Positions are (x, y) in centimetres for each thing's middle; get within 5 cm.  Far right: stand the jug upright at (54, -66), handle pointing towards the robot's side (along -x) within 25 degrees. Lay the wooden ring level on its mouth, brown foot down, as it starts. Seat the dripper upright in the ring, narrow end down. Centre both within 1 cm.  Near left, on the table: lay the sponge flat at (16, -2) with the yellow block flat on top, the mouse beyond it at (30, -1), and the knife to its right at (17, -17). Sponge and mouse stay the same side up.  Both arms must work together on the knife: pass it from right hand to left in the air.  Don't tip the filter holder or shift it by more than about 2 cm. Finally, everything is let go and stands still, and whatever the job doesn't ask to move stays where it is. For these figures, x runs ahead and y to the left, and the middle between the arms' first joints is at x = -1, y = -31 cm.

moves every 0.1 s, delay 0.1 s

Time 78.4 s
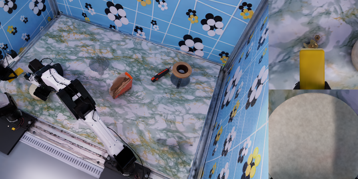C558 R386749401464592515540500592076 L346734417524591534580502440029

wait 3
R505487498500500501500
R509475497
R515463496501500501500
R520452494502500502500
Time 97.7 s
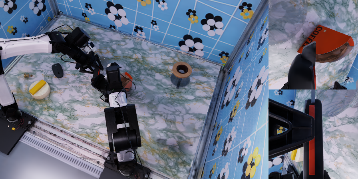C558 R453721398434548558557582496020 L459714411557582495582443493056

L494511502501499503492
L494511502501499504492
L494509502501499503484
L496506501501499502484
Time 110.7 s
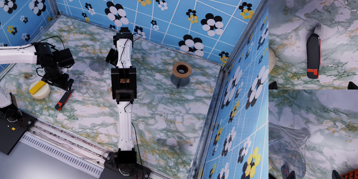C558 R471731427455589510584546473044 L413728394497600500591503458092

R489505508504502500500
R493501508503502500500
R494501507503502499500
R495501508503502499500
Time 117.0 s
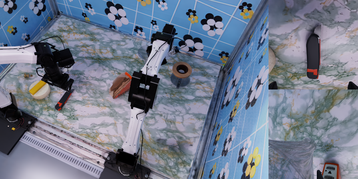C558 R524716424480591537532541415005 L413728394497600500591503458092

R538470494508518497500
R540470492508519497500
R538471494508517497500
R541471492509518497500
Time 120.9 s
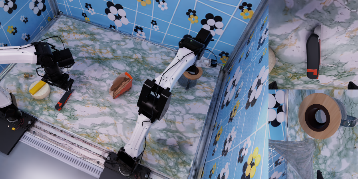C558 R562703411509588547483547414005 L413728394497600500591502458092

R516501495
R513500493
R512499495
R510501495
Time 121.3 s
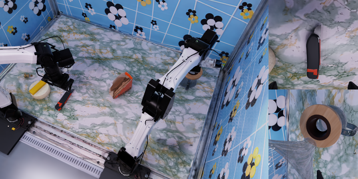C558 R567704411510588547483548414005 L413728394497600500591502458092

R507502496
R506502496
R506501496
R508501496
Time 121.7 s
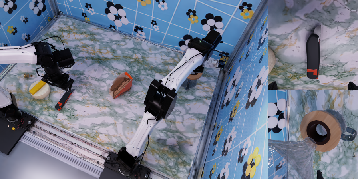C558 R570704410510588546483547413005 L413728394497600500591502458092

R507501495
R504502495
R501502496
R500502497
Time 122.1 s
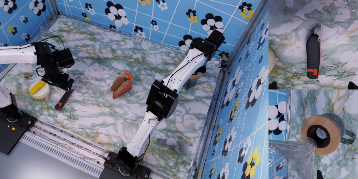C558 R572704410510588546483547413005 L413728394497600500591502458092

R500501498
R500501498
R500501498
hold
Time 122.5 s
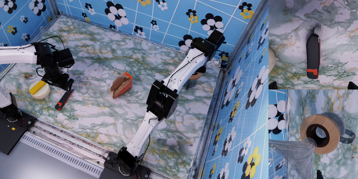C558 R572704409509588546483547413005 L413728394497600500591502458092

hold
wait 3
R501506500
R502512501
R502519501
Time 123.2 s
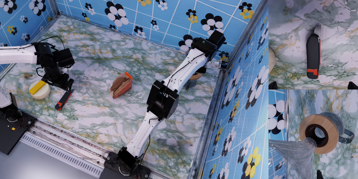C558 R572705409508589545483546413005 L413728394497600500591502458092

R502518501
R503512502503501497500
R502507502503500497500
R502495502505500496500
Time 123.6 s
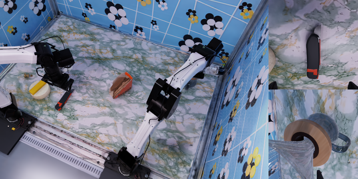C558 R572716409504591542481542411005 L413728394497600500591502458092

R502488503506500495500
R500491501505501495500
R499493500504501496500
R497494500503501496500
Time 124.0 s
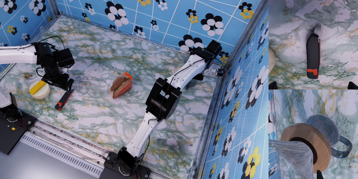C558 R572718409506590544482544412005 L413728394497600500591502458092

R495496501502501497500
R493497501
R492499500
R493499500
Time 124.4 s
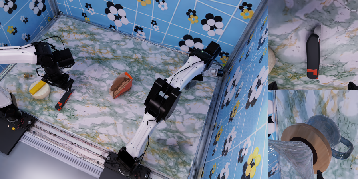C558 R572718409507589546483546413005 L413728394497600500591502458092

R494498500
R494498499
R494498499
R494498499
R494498499
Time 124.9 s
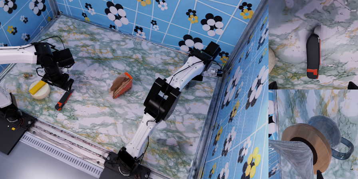C558 R572719409508588546483547414005 L413728394497600500591502458092

R494498499
R495498499
R496498498
R498498498
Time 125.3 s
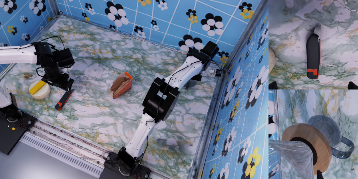C558 R571719410509588546482547414005 L413728394497600500591502458092

R499498498
R499499498
R499499498
R499499498
R499499498
hold
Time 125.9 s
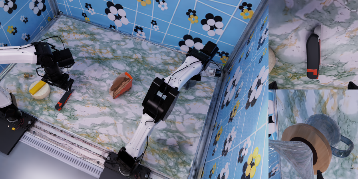C558 R571719409509589546482547413005 L413728394497600500591502458092

hold
hold
hold
hold
R501499501500500500540
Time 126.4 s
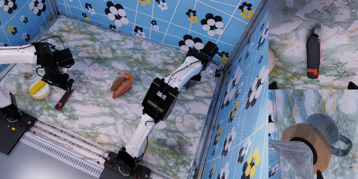C558 R570718409509589545482546413005 L413728394497600500591502458092

R501499501500500500540
R501499501500500500528
R501499501501500500507
R502499501
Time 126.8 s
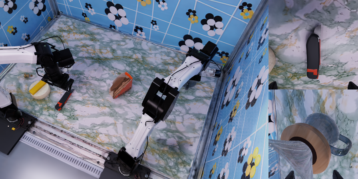C558 R570719409508589545482546413047 L413728394497600500591502458092

R502499502
R502499502
R501499502
R501492499
R500485497
R499478494
R497474492
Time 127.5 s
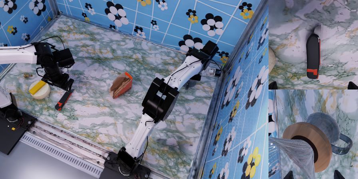C558 R570717409508588546482547413049 L413728394497600500591502458092

R496474489
R497475487
R496477485499498499500
R495477483498497497500
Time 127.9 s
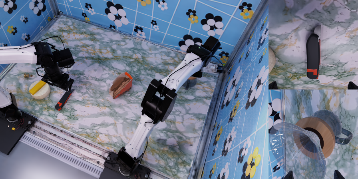C558 R569708408509588547482548414049 L413728394497600500591502458092

R492478482497493492500
R491477481497490487500
R490484480496487483500
R490494479494485481500
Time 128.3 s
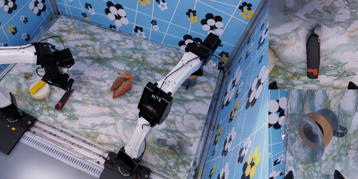C558 R567700403513586549491550414049 L413728394497600500591502458092

R493503483494483479500
R496508488494482478500
R500511491495482477500
R503511493497482476500
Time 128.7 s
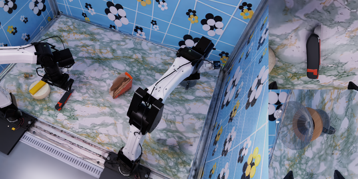C558 R562699395519586547512546412049 L413728394497600500591502458092

R506513494499482475500
R507514496500482475500
R510516498502482475500
R512517501503482475500
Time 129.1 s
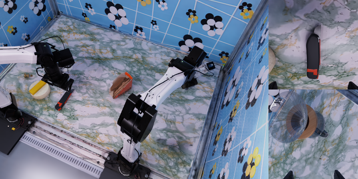C558 R560703391527582550536540415049 L413728394497600500591502458092

R514520501504482475500
R515521503505482475500
R517519502506482475496
R516516504508481475500
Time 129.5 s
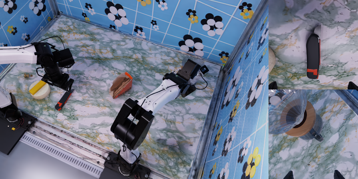C558 R561712388532576556557532424049 L413728394497600500591502458092

R515513506511480475500
R513512507512480475500
R512511509513480475500
R511509511514480475500
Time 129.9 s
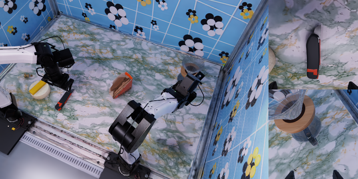C558 R564722386535565567575523439046 L413728394497600500591502458092

R511509513515480475500
R511514513515480477500
R509518513514480479500
R507515512514481481500
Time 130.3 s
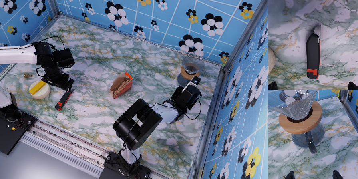C558 R567726388533551579587516453046 L413728394497600500591502458092

R504507511513485483500
R502504510512487485500
R500504508510489487500
R501508505508490489500
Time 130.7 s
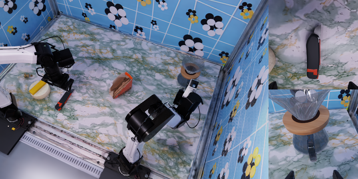C558 R569729392527536589594507468046 L413728394497600500591502458092

R500512503507491492500
R499512501505493494500
R498512501505494495500
R499513501505494494500
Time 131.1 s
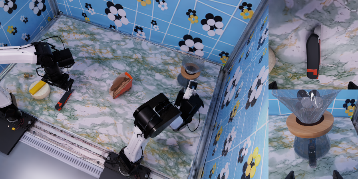C558 R570730393524530592597504474046 L413728394497600500591502458092

R499514500504494495500
R499513499502496497500
R499508499501497498500
R499507499
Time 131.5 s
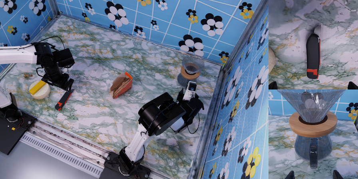C558 R570732394520526594598501479046 L413728394497600500591502458092

R500508498
R500508498
R500509498
R500508498
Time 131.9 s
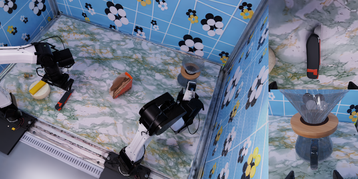C558 R570732394519525595598500480046 L413728394497600500591502458092

R499505499
R499503499
R499502499
R499502499
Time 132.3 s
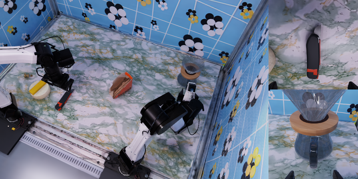C558 R570733394519525595598499480046 L413728394497600500591502458092

R499503499
R499502499
R499502499
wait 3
R502502507
R504504514
R506505520
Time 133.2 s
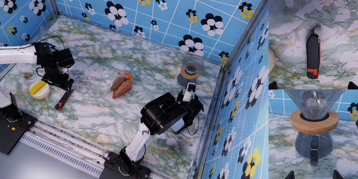C558 R569734394519526595598500480046 L413728394497600500591502458092

R509501525
R508497525
R508497522
R507497515501503500500
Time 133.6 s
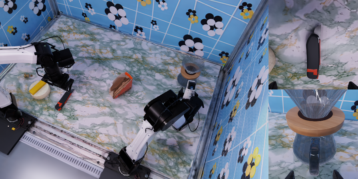C558 R571737399518526595598500481046 L413728394497600500591502458092

R507498513501503500500
R506497513
R507496515
R506495516
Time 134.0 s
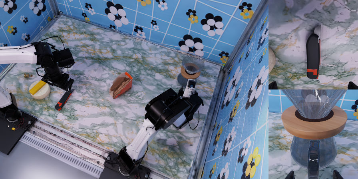C558 R571738401519527594598500480046 L413728394497600500591502458092

R506495516
R506495516
R506495513
R505494510
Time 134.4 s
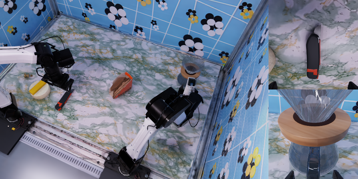C558 R572738404519527594598499480046 L413728394497600500591502458092

R504495507
R503495507
R503495507
R503495507502501501494
R503495506501501501494
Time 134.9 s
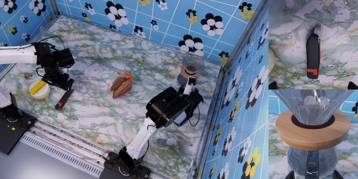C558 R573738406520526595598499480044 L413728394497600500591502458092

R502497503501501501488
R501499501500501500488
R500500500500500500488
R500500500500500500488
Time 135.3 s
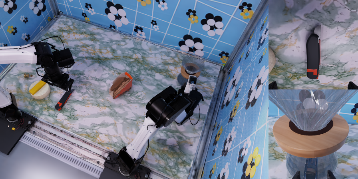C558 R573737406521525594598500479028 L413728394497600500591502458092

R500500500500500500488
R500500500500500500488
R500500500500500500490
R500500500500500500492
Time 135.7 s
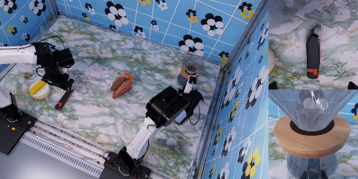C558 R573737407520525595598500479014 L413728394497600500591502458092

R500500500500500500495
R500500500500500500495
R500500500500500500504
hold
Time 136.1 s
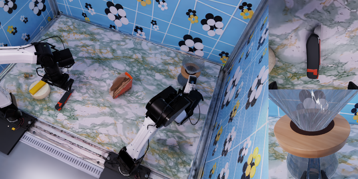C558 R573737407520525595598500479014 L413728394497600500591502458092

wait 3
R498499501
R496499502500501500500
R493499503
R489499504500503500500
R486499504500504500500
R482499503500504500500
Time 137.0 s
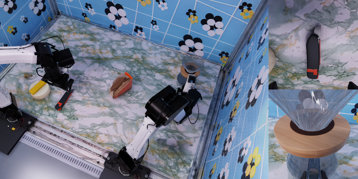C558 R572737408523525594597500476014 L413728394497600500591502458092

R480499503500505500500
R479498503500505500500
R478498503500505501500
R479499503499505501500
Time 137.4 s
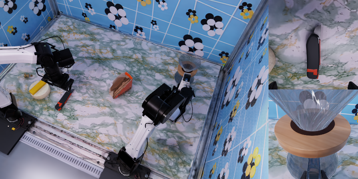C558 R567737410527525593596499472014 L413728394497600500591502458092

R480499502499505501500
R485499500499504501500
R487499498500503501500
R488499498500503501500
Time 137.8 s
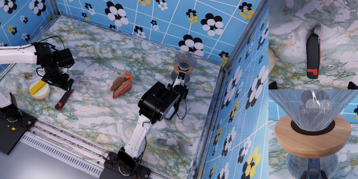C558 R563737412531525592595499468014 L413728394497600500591502458092

R487499498
R486499499499502501500
R485499499499502501500
R487499498
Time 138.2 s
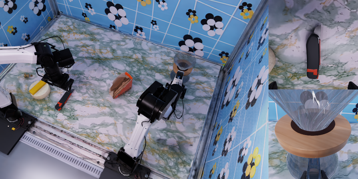C558 R561737413535525590593499464014 L413728394497600500591502458092

R489499498
R491500497
R492499496
R492499496
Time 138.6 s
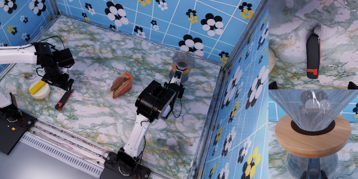C558 R560737413536525590593499463014 L413728394497600500591502458092

R492500496
R492499496
R493499497
R496499498
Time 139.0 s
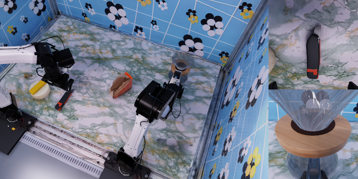C558 R558737413536525590593499463014 L413728394497600500591502458092

hold
hold
hold
R500500500500500500536
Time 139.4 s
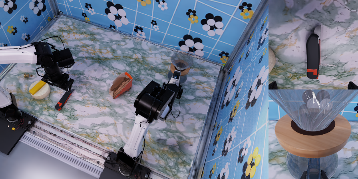C558 R558737412535526590593500463014 L413728394497600500591502458092

R500500500500500500536
R501498501501500499521
R502495502
R502495502
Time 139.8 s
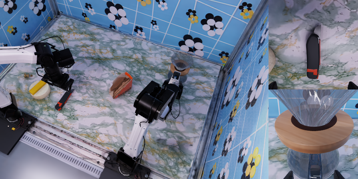C558 R557738412535528590593500464049 L413728394497600500591502458092

R502495502
R499490494503500498500
R496485487503500498500
R493481479503501498500
R492476477504500497500
R493472476505501496500
